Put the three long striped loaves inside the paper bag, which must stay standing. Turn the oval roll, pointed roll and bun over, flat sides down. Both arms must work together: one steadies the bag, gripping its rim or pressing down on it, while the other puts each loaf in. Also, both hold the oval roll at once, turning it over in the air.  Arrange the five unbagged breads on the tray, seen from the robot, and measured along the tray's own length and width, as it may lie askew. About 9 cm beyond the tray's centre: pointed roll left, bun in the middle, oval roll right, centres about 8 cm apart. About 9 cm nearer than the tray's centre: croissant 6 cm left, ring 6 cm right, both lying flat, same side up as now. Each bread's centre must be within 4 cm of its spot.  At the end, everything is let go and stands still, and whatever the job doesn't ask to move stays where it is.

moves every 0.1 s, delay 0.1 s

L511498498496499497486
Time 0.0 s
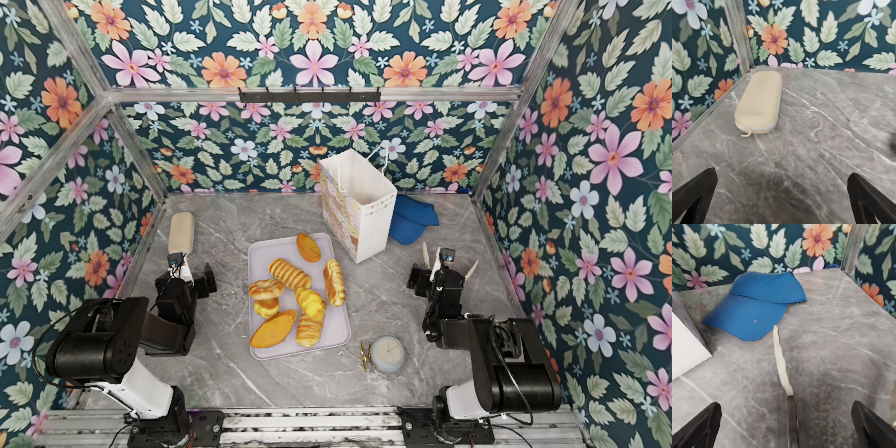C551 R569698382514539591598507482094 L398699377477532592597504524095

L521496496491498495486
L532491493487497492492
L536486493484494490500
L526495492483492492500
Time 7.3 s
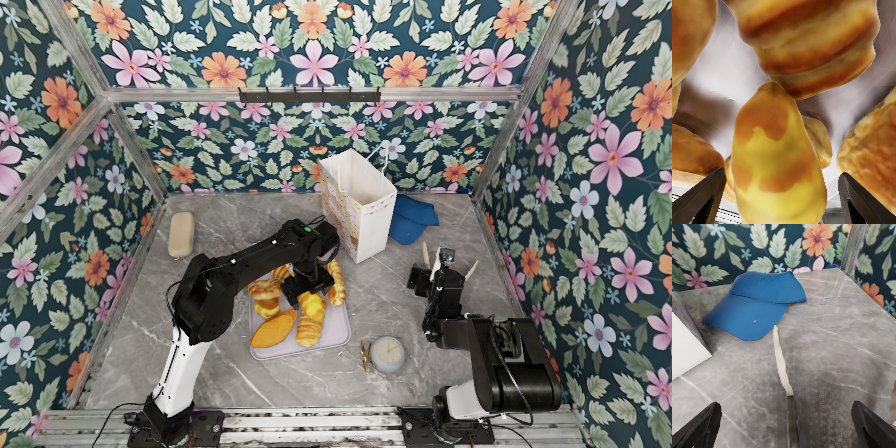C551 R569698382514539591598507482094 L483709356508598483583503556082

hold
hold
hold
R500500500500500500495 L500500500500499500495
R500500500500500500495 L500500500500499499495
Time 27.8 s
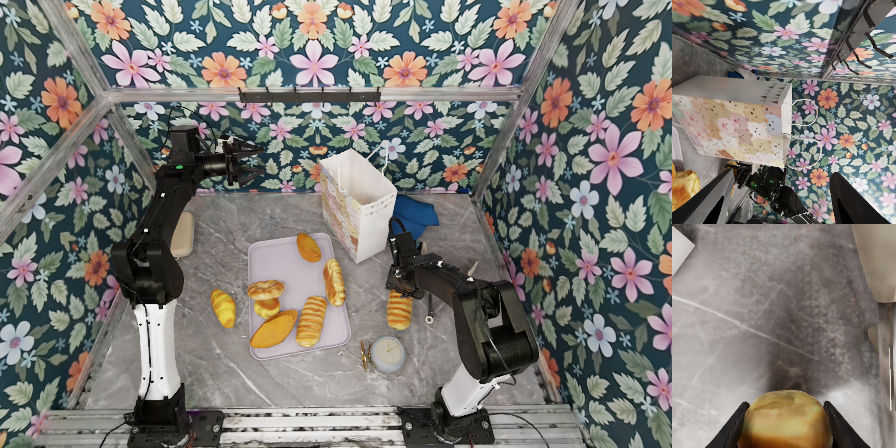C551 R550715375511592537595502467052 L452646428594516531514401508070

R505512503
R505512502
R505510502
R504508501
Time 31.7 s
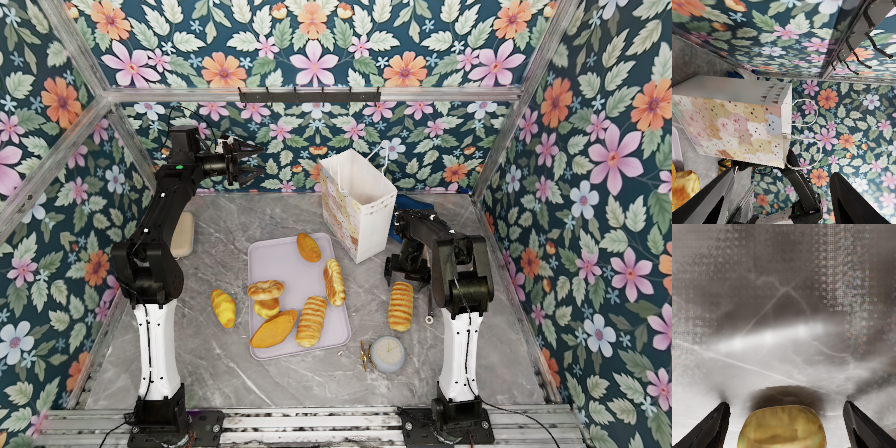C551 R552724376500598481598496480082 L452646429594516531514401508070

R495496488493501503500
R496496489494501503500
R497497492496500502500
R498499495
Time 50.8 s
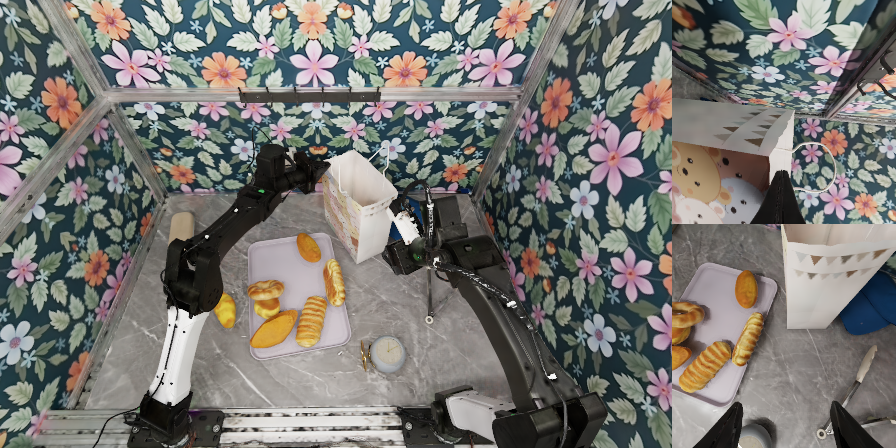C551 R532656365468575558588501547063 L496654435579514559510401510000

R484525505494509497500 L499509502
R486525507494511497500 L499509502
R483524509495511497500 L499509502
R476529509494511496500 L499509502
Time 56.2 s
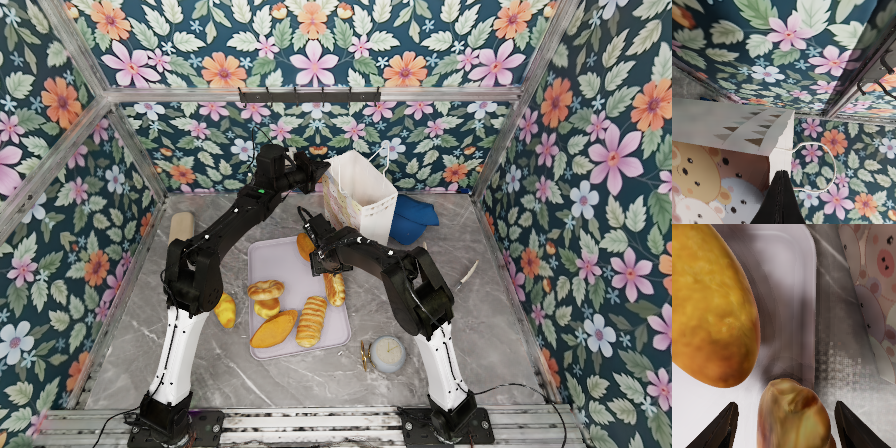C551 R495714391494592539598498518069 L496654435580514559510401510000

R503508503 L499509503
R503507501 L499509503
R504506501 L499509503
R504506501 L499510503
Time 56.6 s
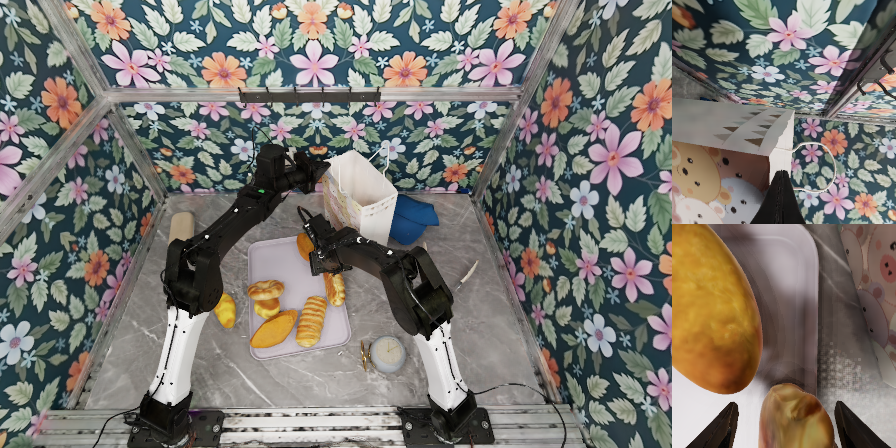C551 R494715391494592540598499518069 L496654435580514559510401510000

R504506501 L499509503
R503505500 L499509503
R502503500 L499510503
R502501501 L499510503
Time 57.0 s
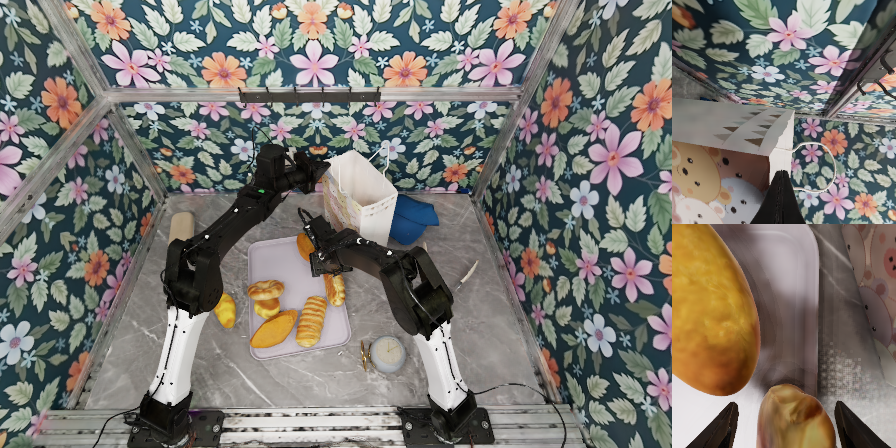C551 R495716391494592540598499518069 L496654435580514559510401510000

R501500501 L499509503
L499509503
L499510503
L499509503
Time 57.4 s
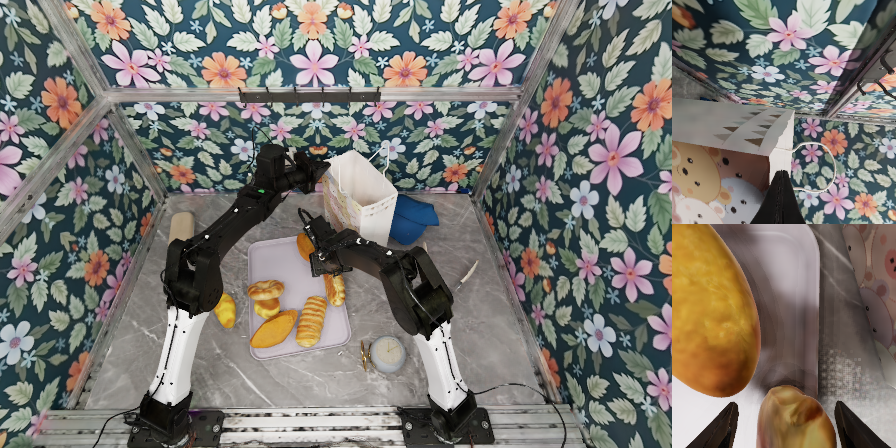C551 R495716391494591540598498519069 L496654435580514559510401510000

L499509503
L499509503
L499509503
L499509503
R501501499499500500494 L499509503
R501501499499500500494 L499510503
R500501499499500500488 L499509503
R500501499499500500488 L499510503
R500501499499499500488 L499509503
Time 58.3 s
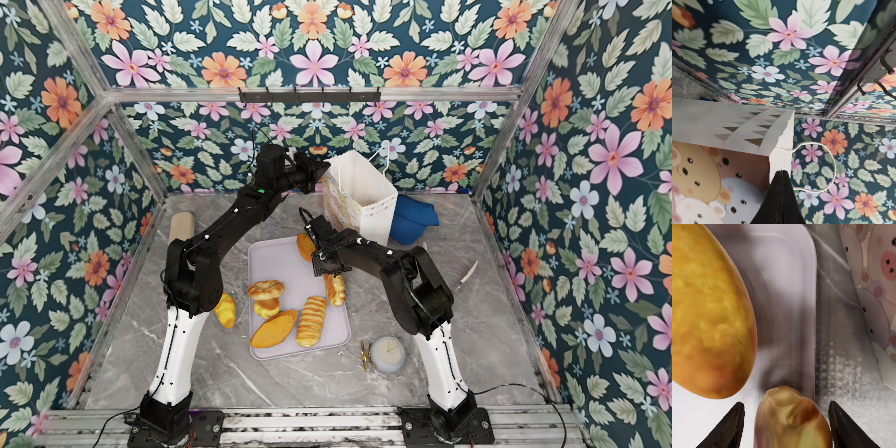C551 R495716392494591540598498519057 L496654435580514559510401510000

R500500499500499500488 L499509503
R500499499500500500488 L499509503
R499499499500500500488 L499509503
R499499499500500500488 L499509503
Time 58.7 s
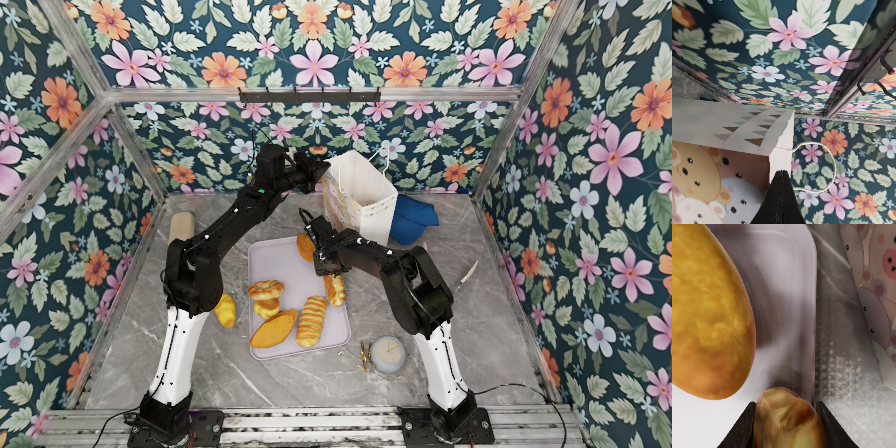C551 R495717392494592540598498519040 L496654435580514559510401510000

R499499499500500500488 L499510503
R499499499500500500494 L499509503
R499499499500500500494 L499510503
R500485498500500500494 L499509503
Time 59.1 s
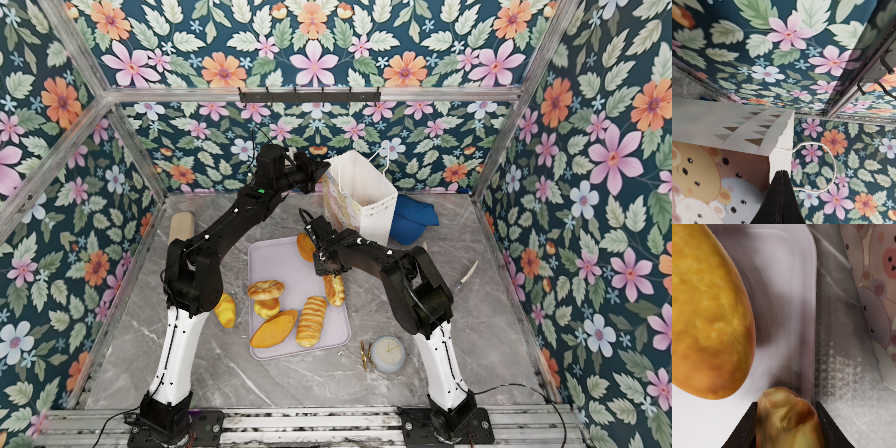C551 R495717392494592540598498519038 L496654435580514559510401510000

R500470496500500501504 L499510503
R501451494 L499509503
R500433494 L499509503
R499418495504500503500 L499509503
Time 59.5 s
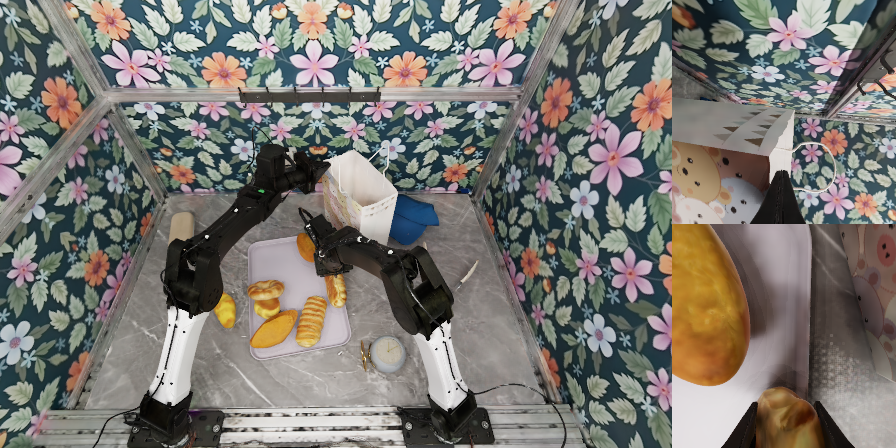C551 R497714390497593536598496519038 L496654435580514559510401510000

R498411494504500504500 L499510503
R502413490504500503500 L499509503
R507420485503499502500 L499509503
R522428479505497502500 L499510503
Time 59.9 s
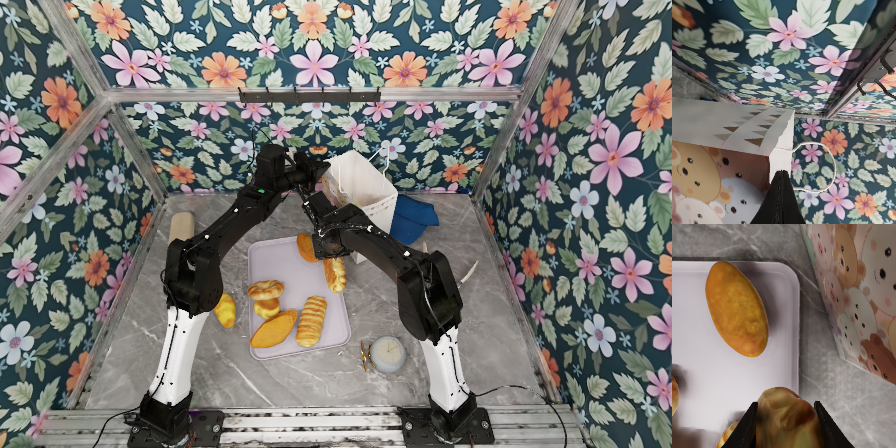C551 R496692390494592539598498519038 L496654435580514559510401510000

R534432476508495503500 L499509503
R541441476510493504500 L499509503
R543450481511492505500 L499509503
R539460486512491506500 L499510503
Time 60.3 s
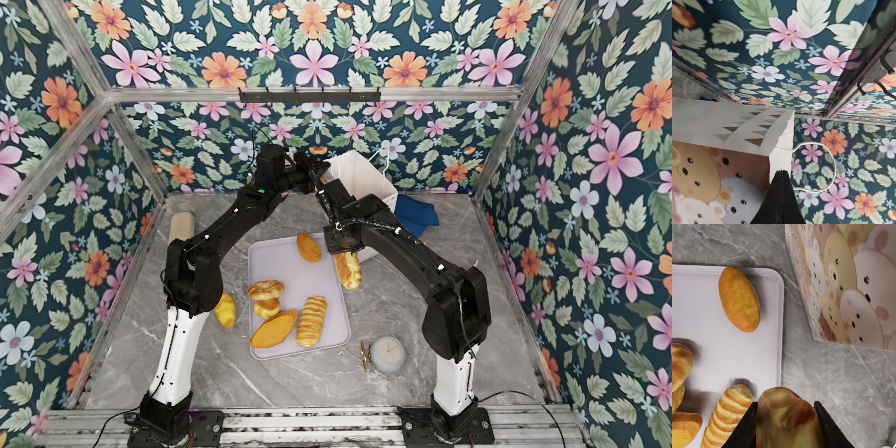C551 R506675383492590544597498522038 L496654435580514559510401510000

R522472493510491506500 L499509503
R519473494511490506500 L499509503
R519469495513489507500 L499510503
R527466492514489507500 L499509503
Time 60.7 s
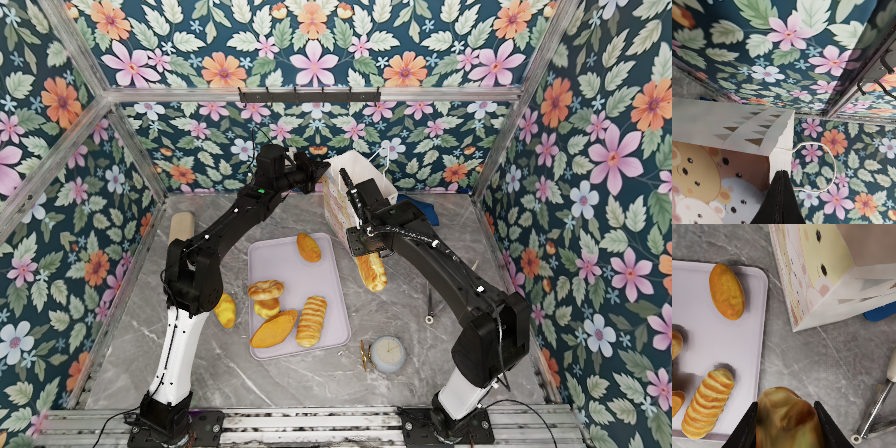C551 R517670379488587548596498528038 L496654435580514559510401510000

R520465495514491507500 L499509503
R518463495515490507500 L499509503
R519466493514489507500 L499509503
R526468490514488507500 L499509503
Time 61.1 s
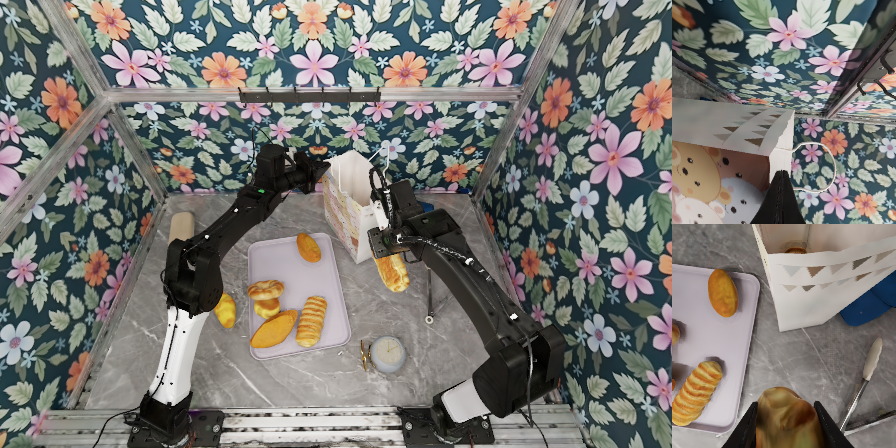C551 R527663376482582554594499533038 L496654435580514559510401510000

R519469493513490506500 L499509503
R523462491517487507500 L499510503
R530457489519484508500 L499509503
R533447494523484510500 L499509503
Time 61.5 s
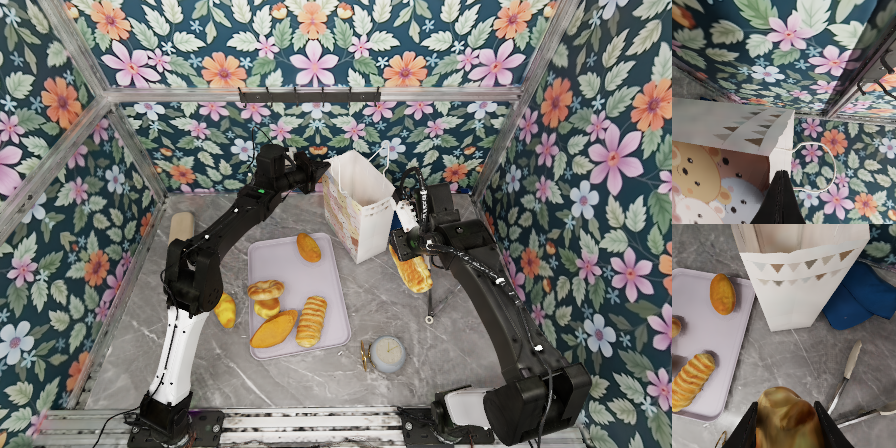C551 R538656373476577559593500537038 L496654435580514559510401510000

R525436501527483511500 L499509503
R496431516529482512500 L499510503
R477425530531484513500 L499509503
R474438527526487510500 L499510503
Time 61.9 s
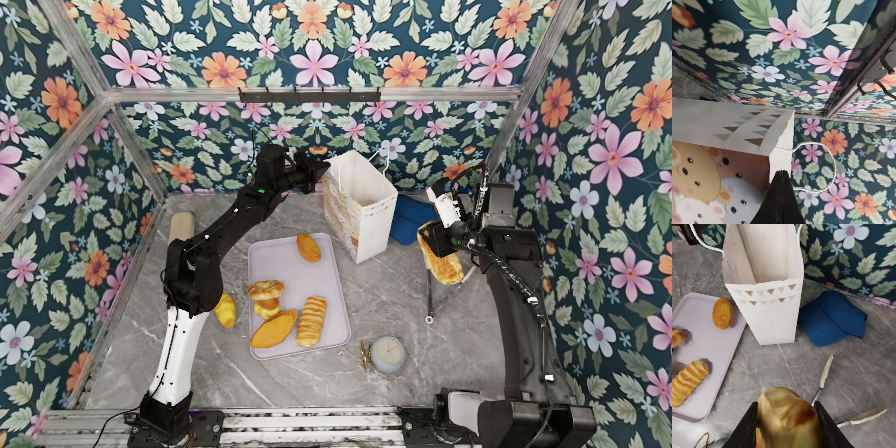C551 R550643374466563570590501543038 L496654435580514559510401510000

R471439533524491510500 L499510503
R468437538524494512500 L499509503
R462431548526496513500 L499509503
R472441536522497511500 L499509503
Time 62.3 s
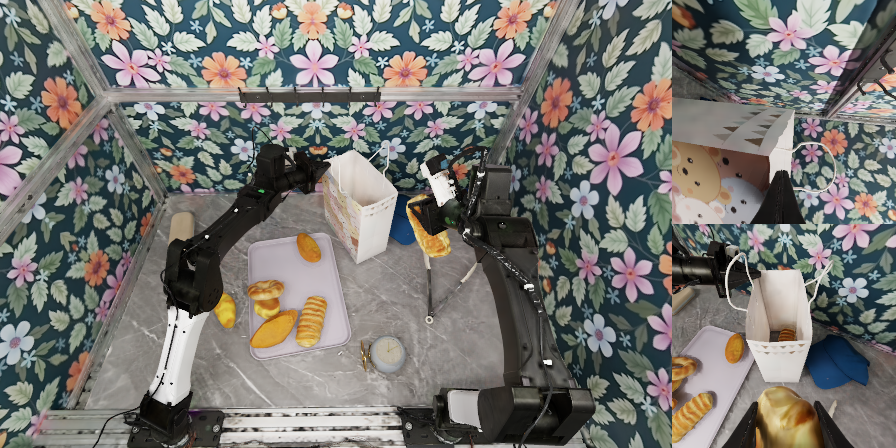C551 R542631383456547576587500550038 L496654435580514559510401510000

R474441539521499510500 L499510503
R477448538518501508500 L499510503
R474451542517501507500 L499509503
R473459541515500506500 L499509503
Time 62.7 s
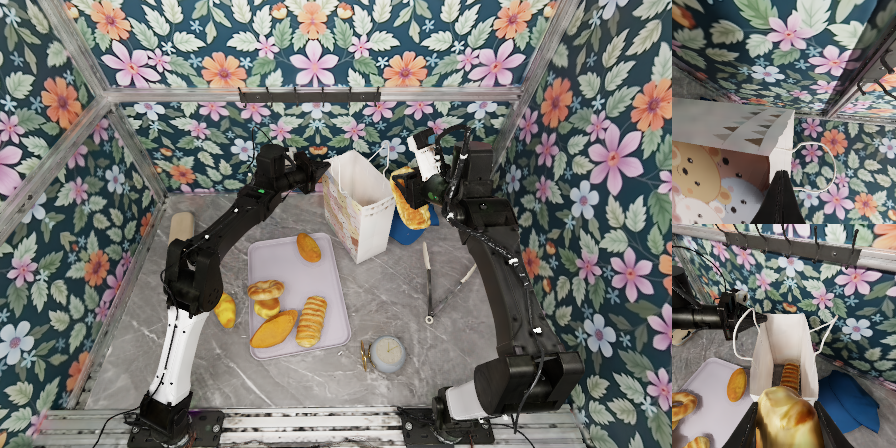C551 R534622395451535580586501552037 L496654435580514559510401510000

R483465529513501505500 L499510503
R483466529512501504500 L499510503
R481466530511501504500 L499510503
R475464536512500504500 L499510503
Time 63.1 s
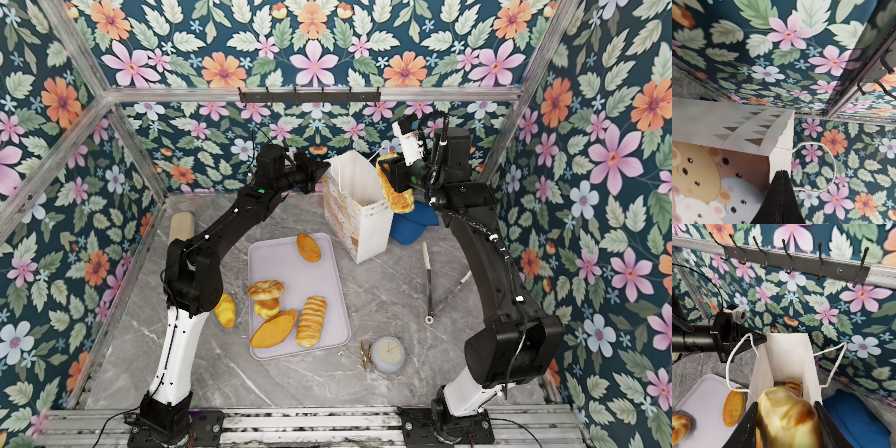C551 R527621406451532581586501552037 L496654435580514559510401510000

R481470527510500504500 L499509503
R482477527508501503500 L499509503
R482478529507501502500 L499510503
R476478534507501502500 L499509503
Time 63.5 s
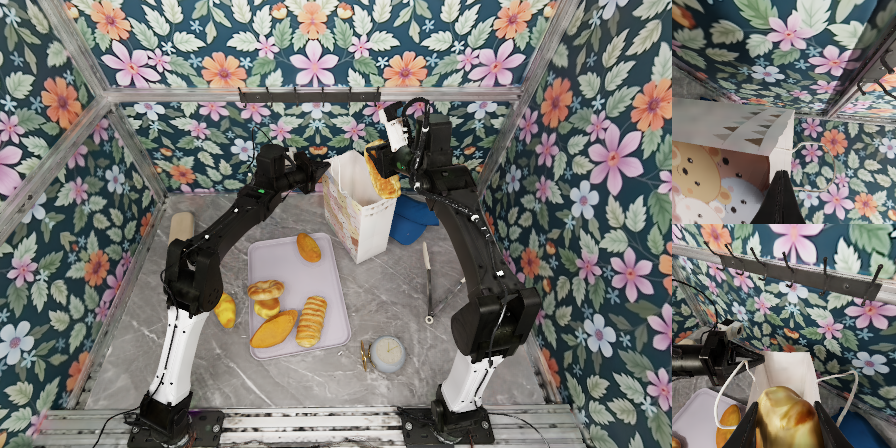C551 R521619416450530581585501552037 L496654435580514559510401510000

R481482523506500502500 L499509503
R486499517501501500500 L499509503
R489509514498501498500 L499510503
R488512517498501498500 L499510503
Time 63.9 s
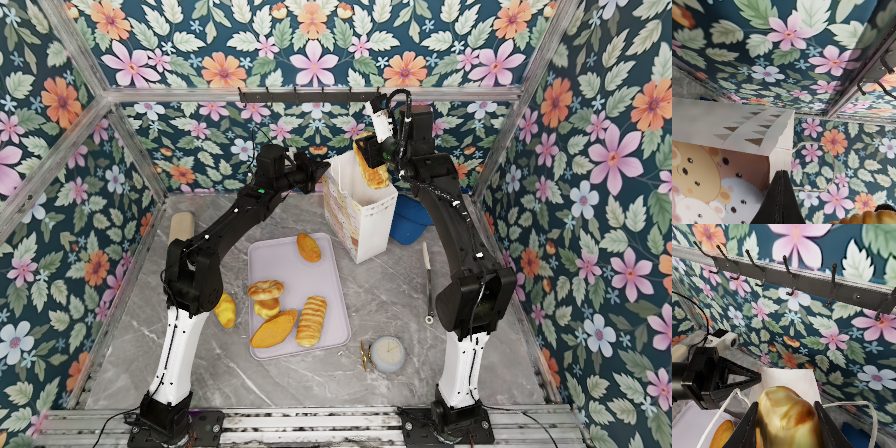C551 R515622425451532581586500552037 L496654435580514559510401510000

R488521515496500496500 L499509503
R490528511495500495500 L499509503
R492529508495500494500 L499509503
R494512505499499497500 L499510503
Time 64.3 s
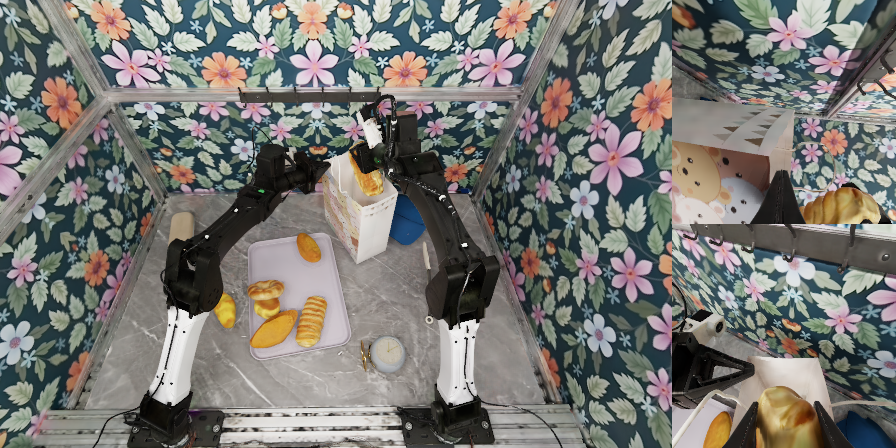C551 R513635430454543578586501551037 L496654435580514559510401510000

R493513505499499496500 L499509503
R493518506497499496500 L499509503
R492521507497499495500 L499509503
R492527507495499495500 L499509503
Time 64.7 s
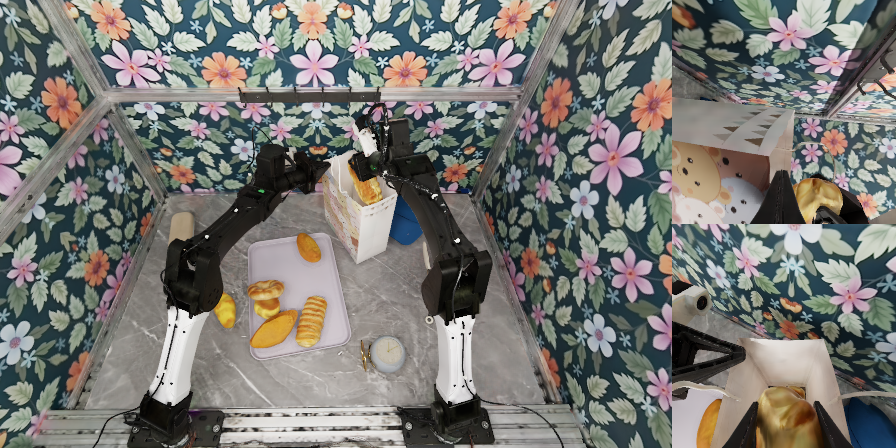C551 R512645431456551574586501550037 L496654435580514559510401510000

R493528506495499494500 L499509503
R494517505497499496500 L499509503
R493518505497498496500 L499509503
R493520506497498496500 L499509503
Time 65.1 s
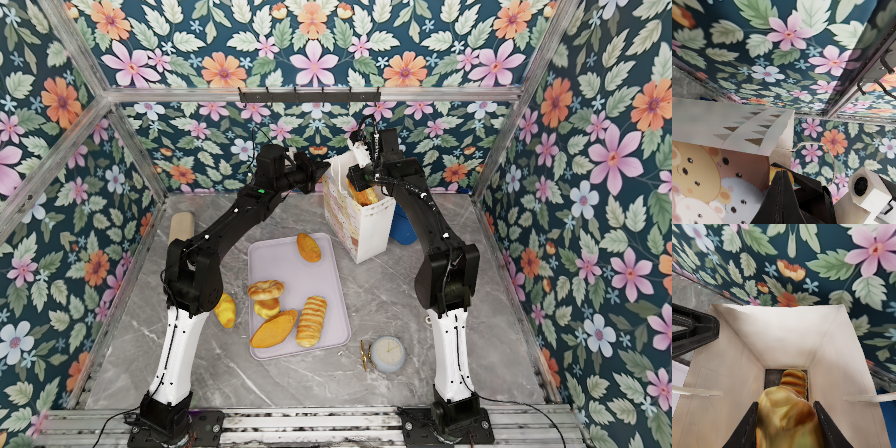C551 R511660433461563567587500550037 L496654435580514559510401510000

R493514505499498496500 L499510503
R493517505498498496500 L499509503
R493515504498499496500 L499509503
R493511505498499497500 L499509503
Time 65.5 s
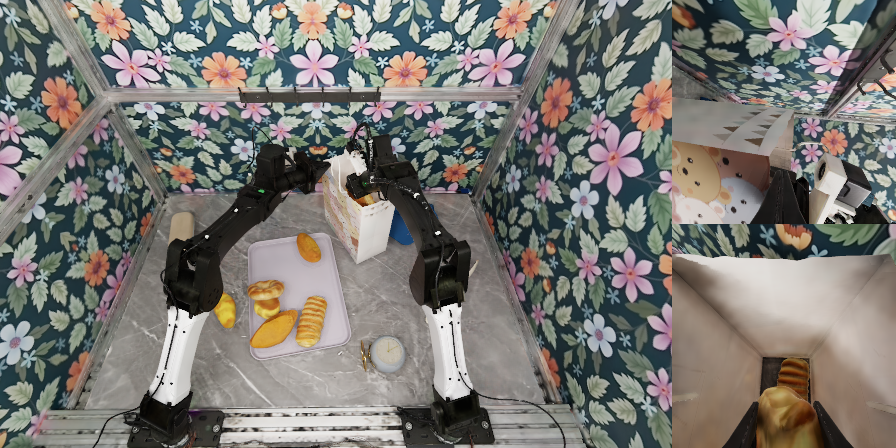C551 R511670433464570562586500550037 L496654435580514559510401510000

R494509504499499498500 L499509503
R495506503500498498500 L499510503
R495503502500498499500 L499510503
R494501504501498499500 L499509503
